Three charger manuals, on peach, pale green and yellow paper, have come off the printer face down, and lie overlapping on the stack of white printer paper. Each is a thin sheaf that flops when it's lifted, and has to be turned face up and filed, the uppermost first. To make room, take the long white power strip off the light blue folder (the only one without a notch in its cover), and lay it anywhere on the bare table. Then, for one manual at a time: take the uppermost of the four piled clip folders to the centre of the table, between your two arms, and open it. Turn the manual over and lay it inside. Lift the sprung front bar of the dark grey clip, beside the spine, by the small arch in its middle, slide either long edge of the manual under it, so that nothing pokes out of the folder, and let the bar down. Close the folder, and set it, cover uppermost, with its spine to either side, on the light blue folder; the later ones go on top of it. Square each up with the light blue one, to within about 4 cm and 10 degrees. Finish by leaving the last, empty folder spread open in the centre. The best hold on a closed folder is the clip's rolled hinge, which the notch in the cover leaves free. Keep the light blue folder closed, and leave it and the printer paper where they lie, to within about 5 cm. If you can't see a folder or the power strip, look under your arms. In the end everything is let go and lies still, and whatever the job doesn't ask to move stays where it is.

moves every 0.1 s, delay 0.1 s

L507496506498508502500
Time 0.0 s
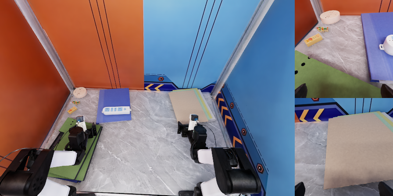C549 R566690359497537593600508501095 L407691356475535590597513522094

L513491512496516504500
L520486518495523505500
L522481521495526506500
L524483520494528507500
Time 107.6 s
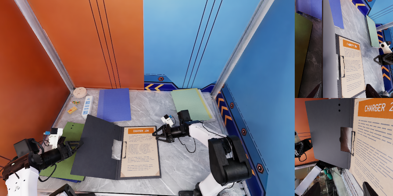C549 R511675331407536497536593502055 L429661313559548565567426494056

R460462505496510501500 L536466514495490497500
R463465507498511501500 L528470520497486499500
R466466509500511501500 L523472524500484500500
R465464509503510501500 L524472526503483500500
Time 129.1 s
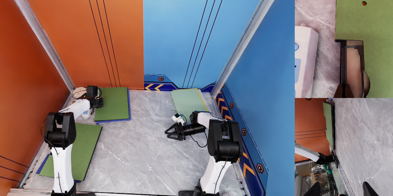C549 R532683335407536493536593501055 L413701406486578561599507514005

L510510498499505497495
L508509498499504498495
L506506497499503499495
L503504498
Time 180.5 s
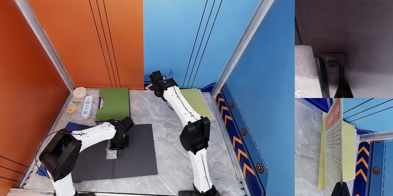C549 R546652388552565555573432512002 L465708325499600501600501508004

R502463448496505527500
R504469448495506529500
R505473448495506530500
R508478448495507531500
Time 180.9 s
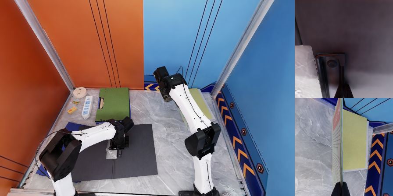C549 R544645375534580550587453514002 L465708325499600501600501508004

R508483447494506531500
R505488449494505530500
R501492451494504530500
R497494455495503530500
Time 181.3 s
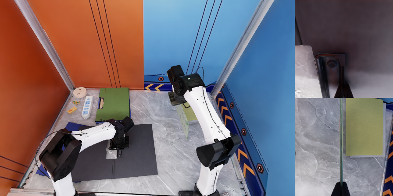C549 R547642361514590542597479512002 L465708324499600501600501508004

R493494459496503531500
R487493463498502532500 L500498500501501492500
R482492467499502532500 L501497500502500484500
R475491470500502533500 L501495499503501477500
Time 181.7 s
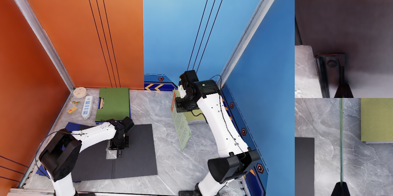C549 R547644349491593535599506510002 L465708324501600501600498507004

R471490472500502535500 L504494501504500472500
R467490475500502535500 L508493503505500469500
R465489477500502535500 L512493504505501467500
R464489479501502535500 L512493505505501467500
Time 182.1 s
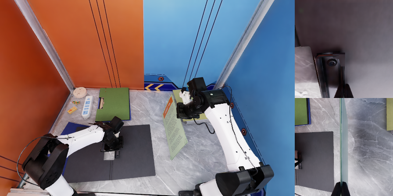C549 R540645341466588532594534507002 L462707323525597503596475508004

R465490480501502535500 L512493505505502467500
R466492482501502535500 L512494504504502475500
R466492485502501536500 L512496502503502483500
R467495487502501536500 L511497501503502490500
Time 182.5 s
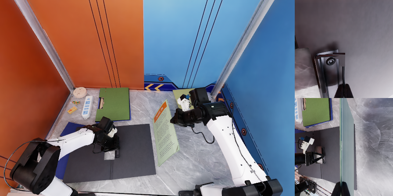C549 R531649334443577530581559503002 L463706324545589504589455508004

R468496489502501536500 L510498501502502492500
R468497491502501536500 L508498501502501493500
R468496493503500536500 L507498501502501494500
R468496493504500536500 L506498501502501495500
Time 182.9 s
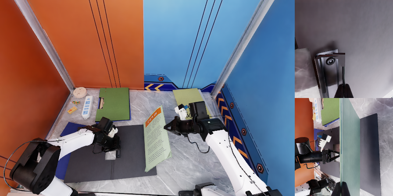C549 R524657330425559530561579496002 L464706323549587504587451507004

R469494493505499536500 L503499502502500497500
R475484495507498528500 L501499502
R482473498509497520500 L499499502
R489465502511497514500 L498499503
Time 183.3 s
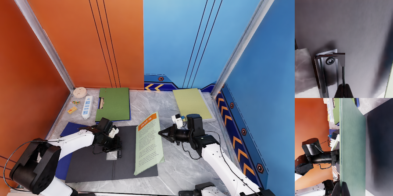C549 R519663329415541532541591492002 L466706323552585504585448506004

R492471498509497510500 L498500503
R494479494506497507500 L498500503
R495483493505497505500 L498500503
R496487493504497504500 L498500503
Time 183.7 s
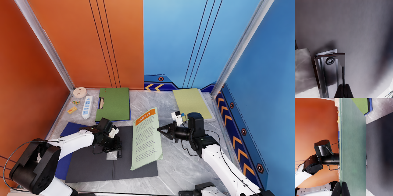C549 R517657330412534533535594498002 L466706323552585504585448506004

R498494495502498502500 L498500503
R499500498 L498500503
R500502499 L499500502
R500502500 L499500502
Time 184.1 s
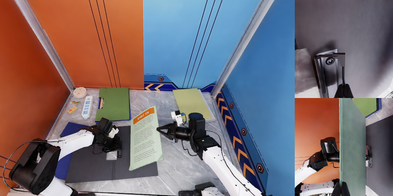C549 R516655328411531532533594500002 L465706323552585504585448507004

hold
hold
hold
hold
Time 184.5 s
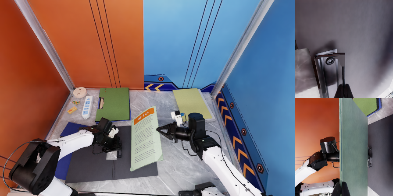C549 R516655328411531532533594500002 L465706323552586504585448507004

hold
hold
hold
hold
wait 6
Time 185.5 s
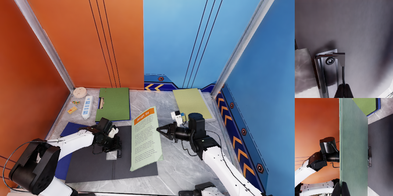C549 R517655328411532533533594500002 L465706324552586505585448507004

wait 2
R499514500
R497528500
R495540500501500499500
R495541503
R502535507504500500500
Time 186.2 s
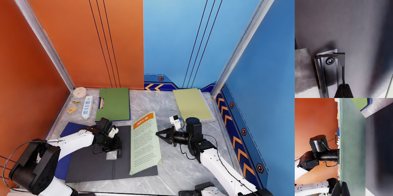C549 R516668326411535530535593496002 L465706324551586505585448507004

R508529510506501500500
R516526511506501500500
R522526510506500500500
R524528508506499499500
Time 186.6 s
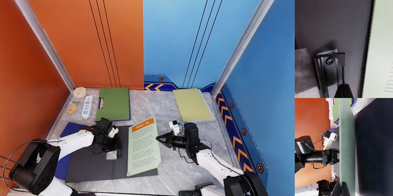C549 R519680328413537532538593496002 L465706324551586505585448507004

R521532504505497499500
R512521500504496500500
R509520499504496500500
R507518499504497500500
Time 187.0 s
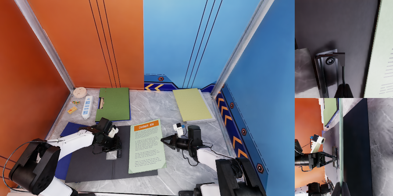C549 R525689329414539533541591499002 L465706324551586505585448507004

R507522500503498499500
R506517499
R504513500
R504511500501499500500
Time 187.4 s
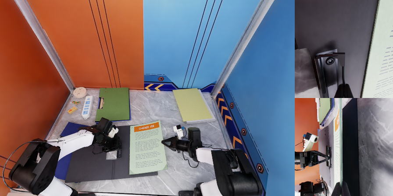C549 R526695329414540533543590501002 L465706324551586505585448506004

R504513500
R504513499
R503512499499500500500
R503511498
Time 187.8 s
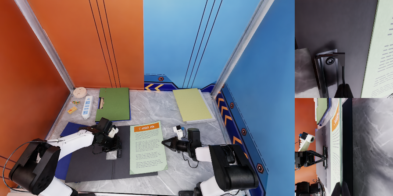C549 R527698330415541532544590502002 L465706324551586505585449506004

R503511499500500500500
R504512499
R504509499
R504505500
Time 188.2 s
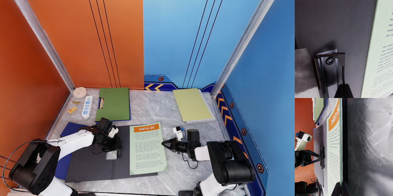C549 R527701329415541532544590503002 L465706324551586505586449506004

R503503500
R503503500
R503503500
R503503500
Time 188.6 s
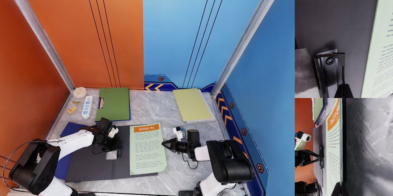C549 R527701329415541532544590503002 L465706324551586505586449506004

R502502499
hold
hold
hold
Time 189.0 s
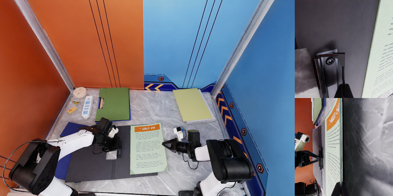C549 R528702329415541533544590502002 L465706324551586505586449506004

hold
R489500497
R478500495499499500500
R471500495
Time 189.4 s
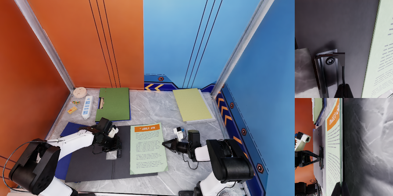C549 R526702328414541532544590503002 L465706324551586505586449506004

R470500497
R479500502499503499500
R484500506500505499500
R487501507500505499500
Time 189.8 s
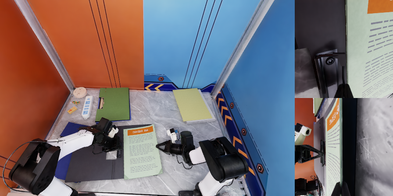C549 R517702326413540528543590504002 L465706324551586505586449506004

R487502506499504499500
R491501505500504499500
R492500505500504499500
R491500505500504499500
